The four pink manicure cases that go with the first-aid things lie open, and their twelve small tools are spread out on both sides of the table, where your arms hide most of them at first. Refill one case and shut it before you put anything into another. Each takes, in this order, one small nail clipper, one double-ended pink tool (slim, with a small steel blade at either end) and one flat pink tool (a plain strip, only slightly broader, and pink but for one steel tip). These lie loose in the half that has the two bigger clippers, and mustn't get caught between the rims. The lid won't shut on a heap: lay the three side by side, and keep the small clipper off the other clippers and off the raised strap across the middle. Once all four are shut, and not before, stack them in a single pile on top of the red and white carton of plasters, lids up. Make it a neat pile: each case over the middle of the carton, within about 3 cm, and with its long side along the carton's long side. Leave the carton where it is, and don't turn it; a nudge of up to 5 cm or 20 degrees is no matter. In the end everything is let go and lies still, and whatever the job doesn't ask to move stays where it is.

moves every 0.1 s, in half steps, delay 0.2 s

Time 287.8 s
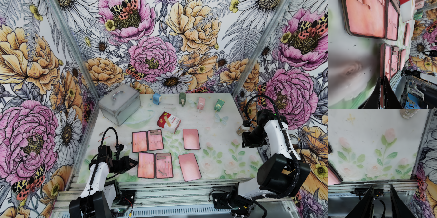C550 R616689338500600500600500497033 L465713324570564532565425510007

L467442536500482592500
L469444535504482593500
L478448536511484593500
L481446540516486591500
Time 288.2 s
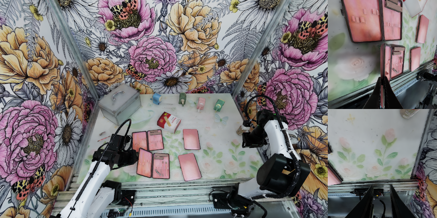C550 R616689338500600500600500497033 L467701325541587528590456503007

L487450540522488589500
L491450538525488586500
L501454535531490585500
L507458536533490584500
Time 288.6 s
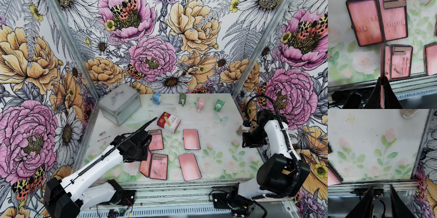C550 R616689338500600500600500497033 L472695327511596525599490495007

L522470531532494580500
L534480527531498578500
L542492527529502566500
L548500527526506555500
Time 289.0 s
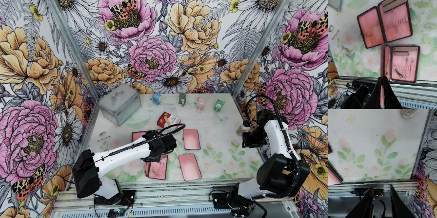C550 R616689338500600500600500497033 L482693327472591530594532489007

L540498527524506534500
L535498531522506522500
L520494531521504512500
L510490532521504508500
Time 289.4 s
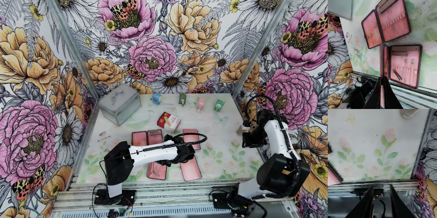C550 R616689338500600500600500497033 L491696326452582533583554486007

L506502534521504506500
L506514534523504505500
L505512534523504505530
L506512534521504506530
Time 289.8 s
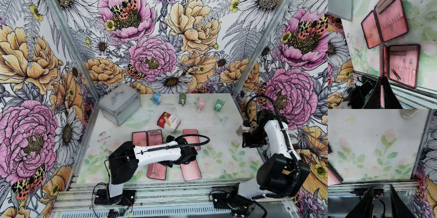C550 R616689338500600500600500497033 L493696326450580533581556486007

L505506534521504506518
L500498534519504507500
L497496530519502508500
L495494531519502508500
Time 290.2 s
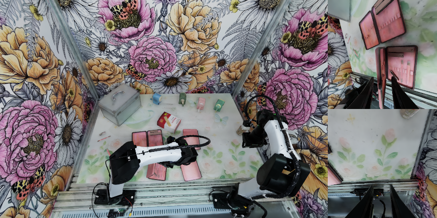C550 R616689338500600500600500497033 L494699326452581534582555486035

L502510539526502502500
L510524545529500493500
L501528535532500496500
L491522524534500502500
